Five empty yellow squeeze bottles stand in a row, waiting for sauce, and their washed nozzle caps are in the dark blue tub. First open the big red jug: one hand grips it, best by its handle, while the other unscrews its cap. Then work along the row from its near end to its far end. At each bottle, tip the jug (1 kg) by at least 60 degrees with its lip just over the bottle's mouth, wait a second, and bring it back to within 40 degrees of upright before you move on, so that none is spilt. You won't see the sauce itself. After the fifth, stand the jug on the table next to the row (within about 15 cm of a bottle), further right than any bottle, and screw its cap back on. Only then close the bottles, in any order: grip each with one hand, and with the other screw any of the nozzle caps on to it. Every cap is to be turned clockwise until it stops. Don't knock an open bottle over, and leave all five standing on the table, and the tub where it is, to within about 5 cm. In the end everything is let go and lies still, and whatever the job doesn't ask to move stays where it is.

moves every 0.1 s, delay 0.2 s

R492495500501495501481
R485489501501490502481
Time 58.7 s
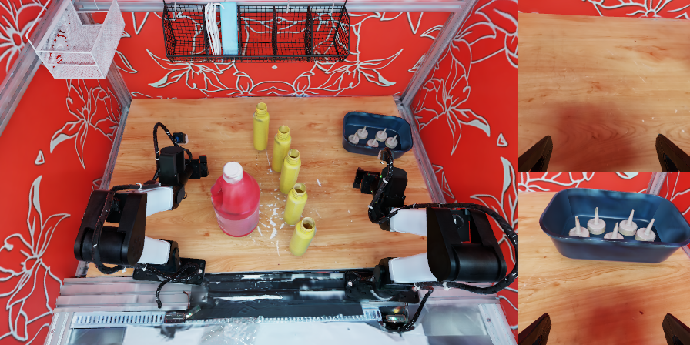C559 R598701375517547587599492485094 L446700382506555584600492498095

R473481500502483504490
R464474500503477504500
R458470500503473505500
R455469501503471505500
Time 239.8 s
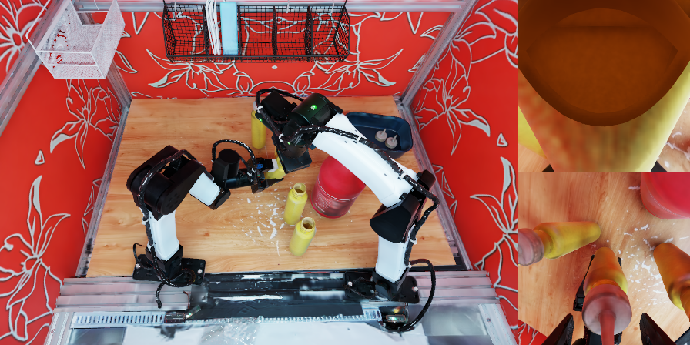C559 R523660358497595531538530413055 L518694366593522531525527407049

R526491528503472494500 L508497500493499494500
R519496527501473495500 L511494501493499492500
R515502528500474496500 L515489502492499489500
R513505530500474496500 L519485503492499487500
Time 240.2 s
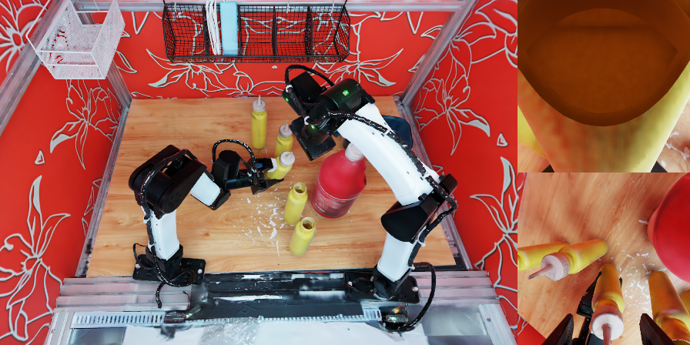C559 R537654366497594535557530424055 L518695366593522531527520406049

R513512534498475496500 L522483504492499485500
R506514527498479497500 L518482505495499488500
R506515528499480498500 L516485505496499488500
R508515528499480498500 L517488504496499488500
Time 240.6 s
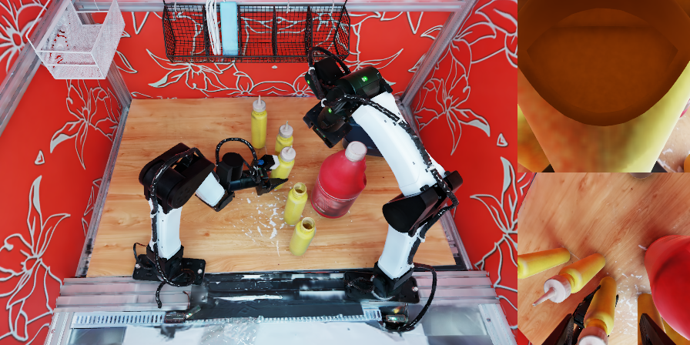C559 R546654376497594533570526434055 L522695366594517530529507405049

R511517534500479499500 L519492503496500487500
R508515531500483500500 L516492502497500490500
R508517530501482500500 L512493502501500492500
R509516530501481500500 L509494502503500494500
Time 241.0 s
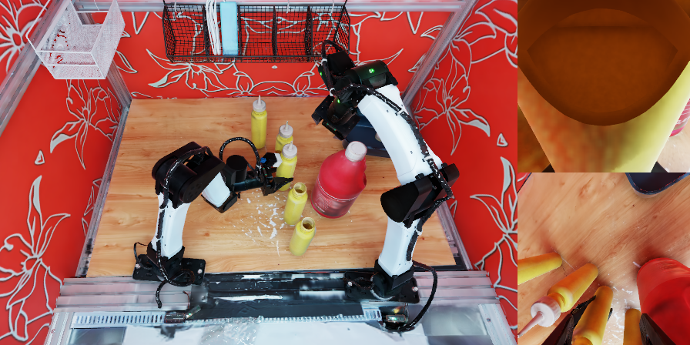C559 R552657382497595531578521442055 L525696366595512529529498404049

R514517534502480500500 L509501501504501496500
R511516530501484500500 L508502500503501498500
R512517529502483500500 L507499500504501498500
R513517528502482501500 L507497500504501498500
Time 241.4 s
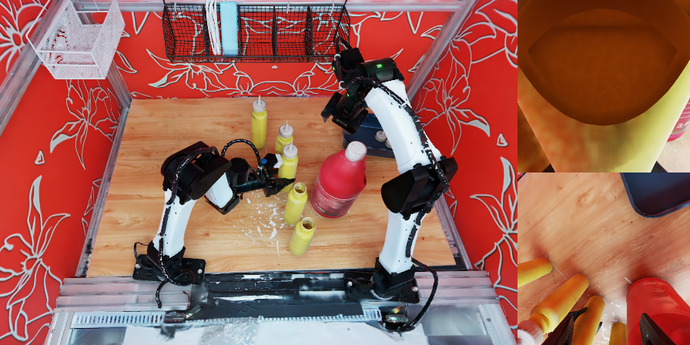C559 R560662389496596528585518451055 L527698366595510528529496404049

R518519530502480500500 L507499500504501498500
R514518527502484501500 L506499500504501499500
R515519527502483500500 L506498499504501499500
R515519526503481501500 L505500499
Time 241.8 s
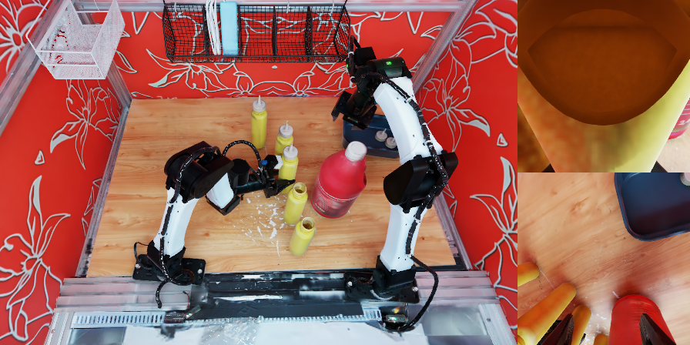C559 R568666395496596527590515460055 L527700366595510528529496404049

R520520528503480500500 L505501499502501500500
R516518525503484501500 L505501499
R518519524503483500500 L505501499
R518520524503482500500 L505501500
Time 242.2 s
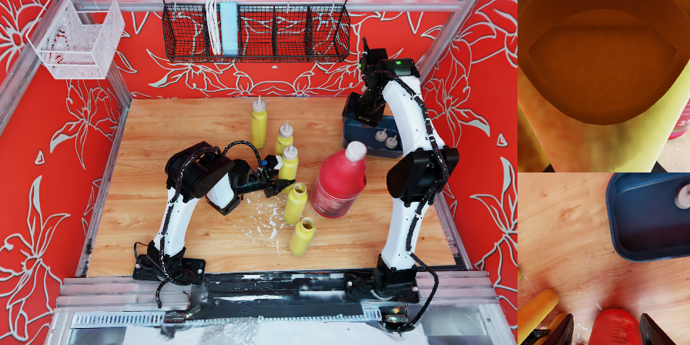C559 R579672400496597525595512471055 L527699366595509528529496404049

R522522526504480500500 L505501500
R518519524504484501500 L505501500
R519521523504483501500 L503501499501500501526
R519521523504482501500 L501501499501500501526
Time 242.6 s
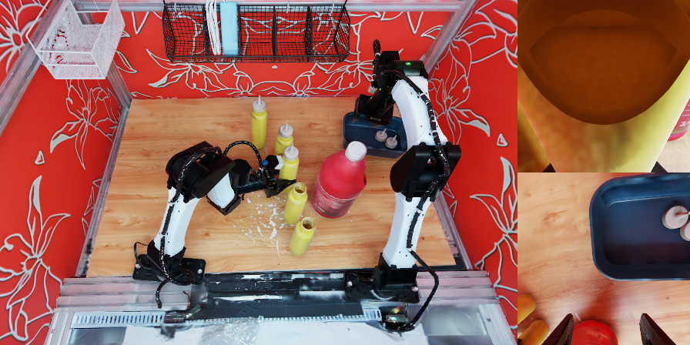C559 R587676404496597524598509481055 L528700366596509528528497404049

R523523525505480501500 L500501500500500501515
R518520523504484501500
R519522522504483501500
R519523522505482501500
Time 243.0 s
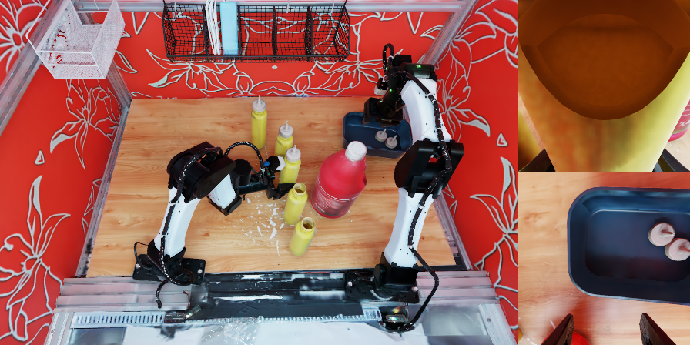C559 R598682408495597523600507493055 L529700366596509527527498404074

R523526522505481500500
R518522520505484501500
R520523521505484501500 L496498498
R520524521506483501500 L491497496501501501500
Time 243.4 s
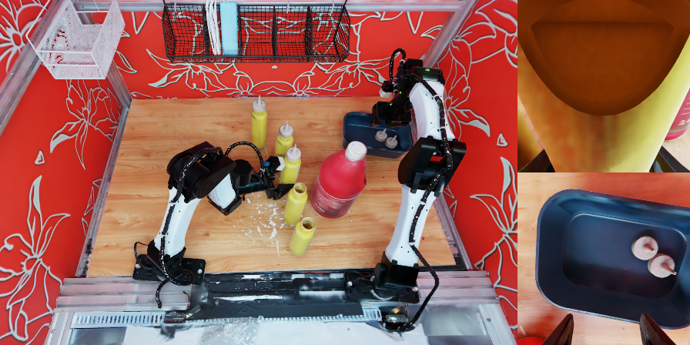C559 R607688410495597523600504505055 L529700366596510527527498404074

R524527522506481500500 L488497493501502501500
R518524518505484501500 L489495493
R517523518506485501500 L478489492501502500500
R514522518506484501500 L468486489501503500500
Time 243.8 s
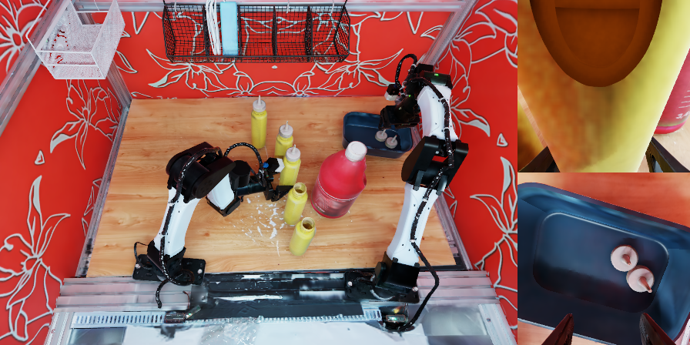C559 R617694413495597524599501516055 L527702365595512527528498404074

R511520518506485502500 L465485488501503500500
R505517517505488502500 L467487481501510499500
R498513513504491503500 L469492472501517499500
R492509511504493504500 L473496470501519499500
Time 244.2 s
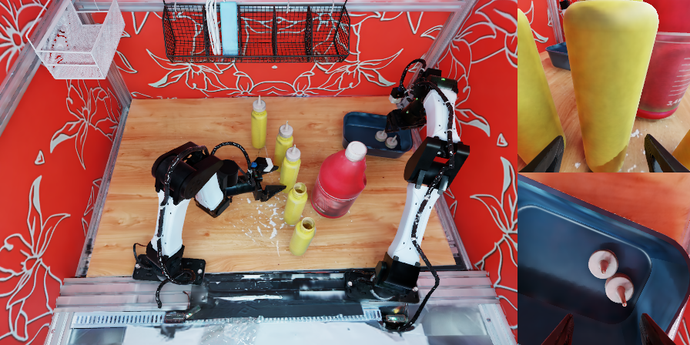C559 R623697415495597525597499524055 L518699364595513528528498404074

R491507511504494504500 L480496466501523498500
R491507511504495504500 L486496461501528498500
R491507510504495504500 L491496458501531497500
R492507509503496504500 L493496457500533497500
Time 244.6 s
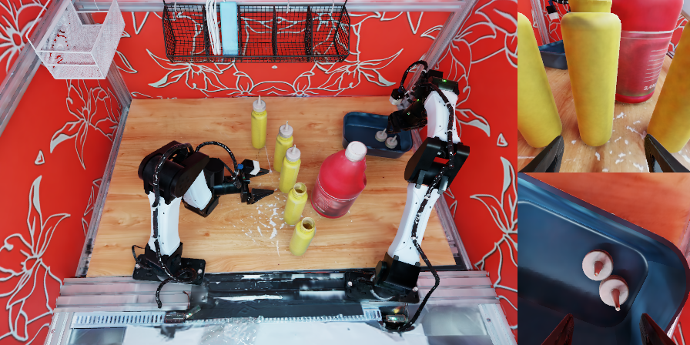C559 R624698416494596526596499527055 L509698357599512511512498401074

R493508505501497503500 L501497459499533496500
R495507502 L505496463499530495500
R498505500 L505497469498525496500
R500502499 L507500474497517497500
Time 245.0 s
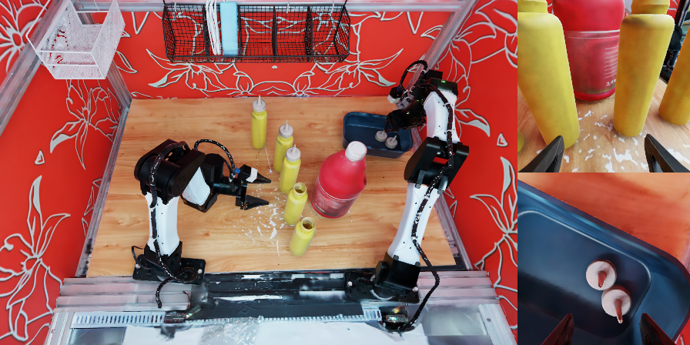C559 R622700418490595529595501530055 L509698350598510484484499401074

L508503480496511499500
L508504484497506499500
L508501489498504499500
L507499492498503499500
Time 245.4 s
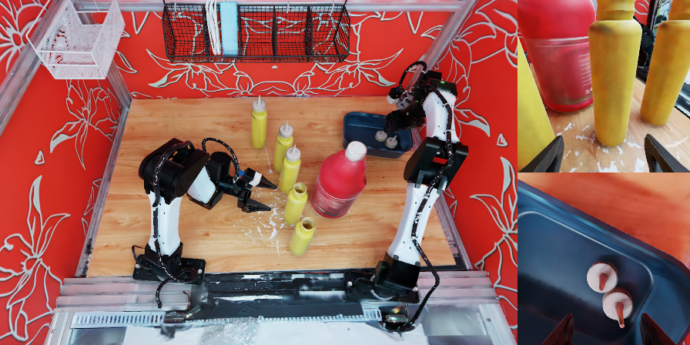C559 R622700418490595529595501530055 L512698345596508473473499404074

L507500495
L508501496
L507501497
L504501498
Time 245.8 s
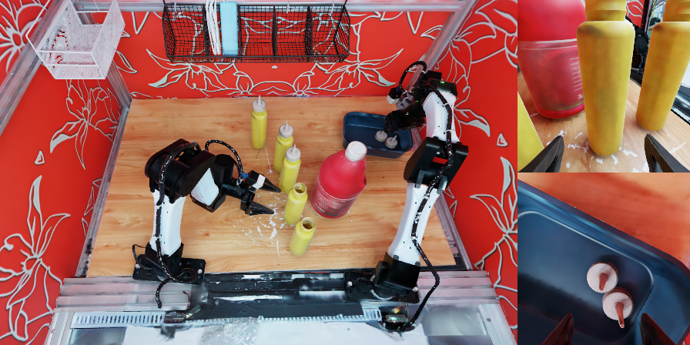C559 R622700418490595529595501530055 L515698343595506470470499405074

L502501499
hold
L501502499
L500502499
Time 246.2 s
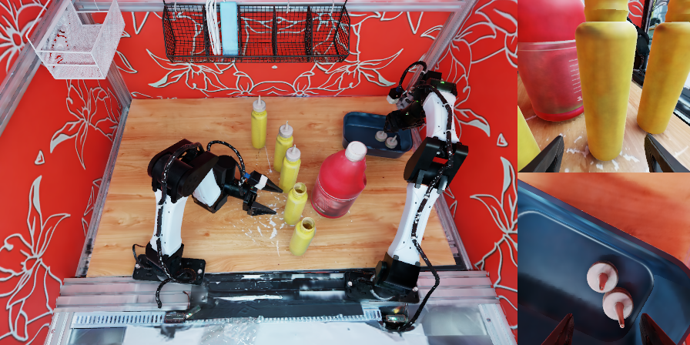C559 R622700418490595529595501530055 L516698342595506470470499405074

L500501499
hold
hold
hold
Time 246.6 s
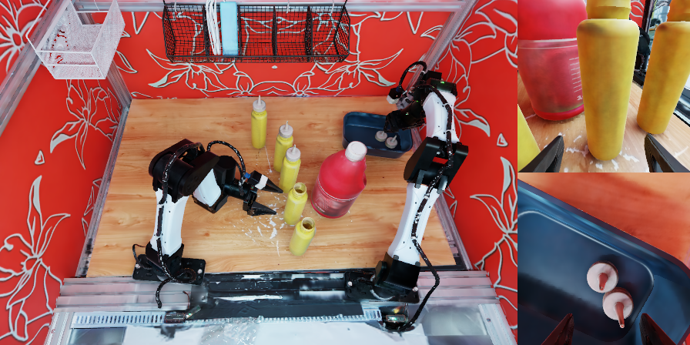C559 R622700418490595529595501530055 L516698342595506470470498405074

R498511503 L512500500501496500500
R495522507 L525500502501491500500
R494532511 L534501498501492501500
R494534518503499498500 L537501497500493500500
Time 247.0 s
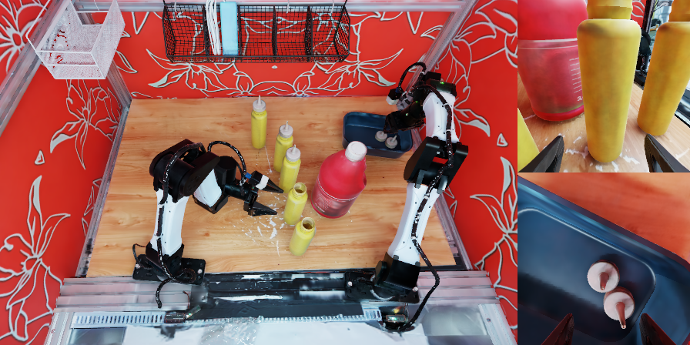C559 R622702417489596527595502530055 L518698342595507471471498404074

R494529520504499498500 L530500499500495500500
R496522519505500498500 L523502499500497500500
R498513516505501499500 L514502500
R498515512 L510501500
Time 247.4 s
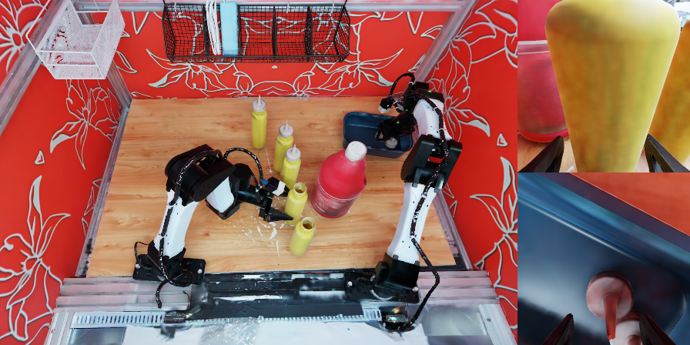C559 R620713419490596525595502531055 L529699338596507472472498404074

R497513507 L504501501500499500500
R496508504 L502500500
R497501504
R497500504
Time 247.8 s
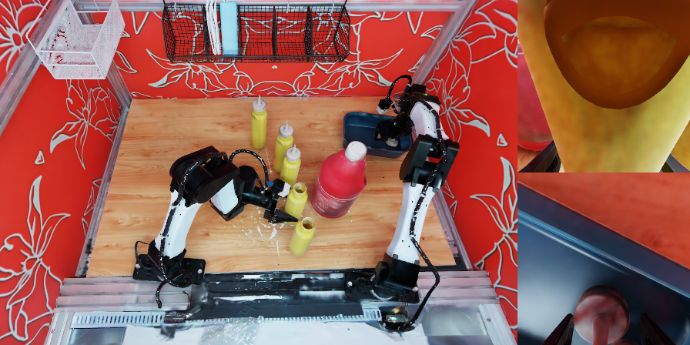C559 R620716421490596527595501531055 L532700337596508473473497404074

R496501504501500500495 L500500500501500500495
R496500505501500500495 L500500501501500500495
R496500504501500500491 L500500501501500500491
R497500503501500500491 L500500501501500500491
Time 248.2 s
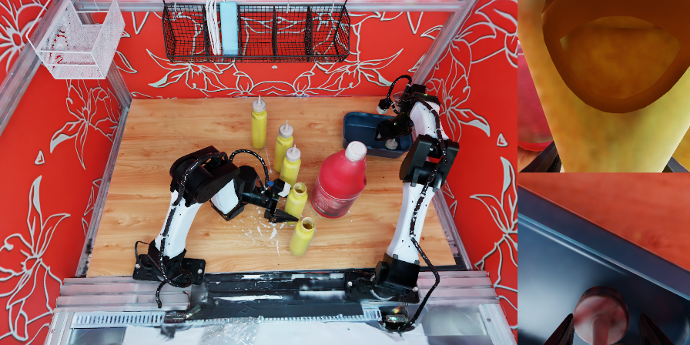C559 R620717422490596527595501531051 L532700337596507473473497404070

R498500503501500500491 L499500500501500500491
R499500501501500500491 L499500500501500500491
R500500501500500500491 L499500500500500500491
R500500500500500500495 L500500500500500500491
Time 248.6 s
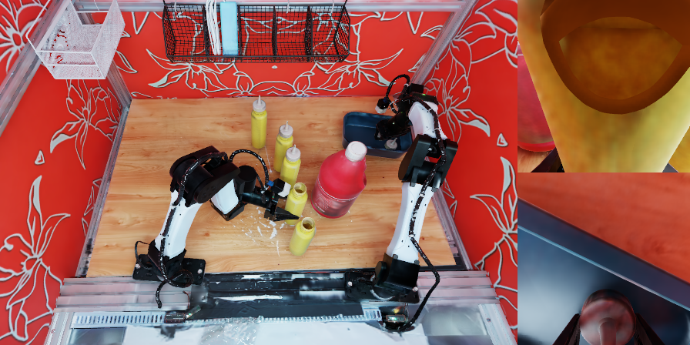C559 R619717422491596528595500531042 L532700338596507473473498404057

R501500500500500500495 L500500500500500500493
R500500500500500500495 L500500500500500500495
R501500500500500500506
hold
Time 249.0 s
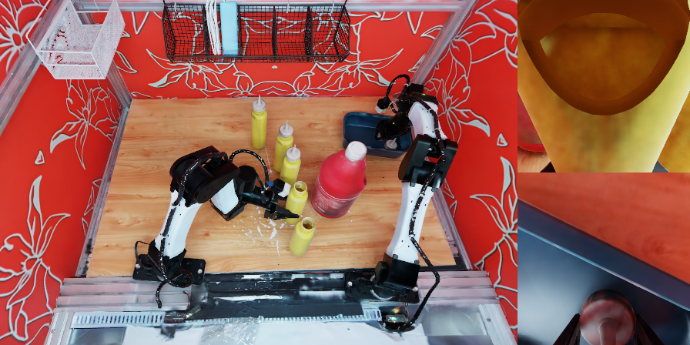C559 R619717422491596528595500531042 L532700338596507473473498404050

hold
R501495500 L500500500500500500507
R501490499
R501476496
R501462493501499500500
R493452491502492499500
